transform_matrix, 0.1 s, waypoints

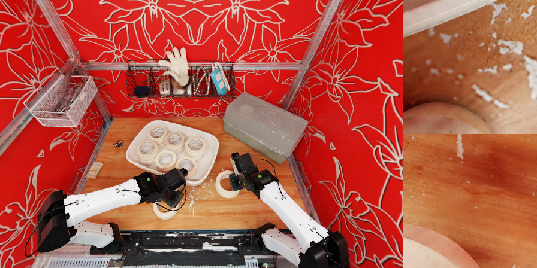R 239 -212 122, 47 11 -88, 26 -97 2, 26. L 172 64 104, 29 -19 -94, -59 -81 -2, 49. Camera -133 -54 880, 65 0 -76, 0 -100 0
right matrix: 0.846 0.261 0.466 0.239 0.238 -0.965 0.109 -0.212 0.478 0.018 -0.878 0.122; gripper: 0.026
left matrix: 0.752 -0.591 0.291 0.172 -0.560 -0.806 -0.190 0.064 0.347 -0.019 -0.938 0.104; gripper: 0.049

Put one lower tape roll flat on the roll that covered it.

right matrix: 0.828 0.255 0.499 0.243 0.222 -0.967 0.125 -0.217 0.515 0.007 -0.857 0.122; gripper: 0.011
left matrix: 0.735 -0.633 0.243 0.204 -0.613 -0.773 -0.160 0.051 0.289 -0.031 -0.957 0.129; gripper: 0.050
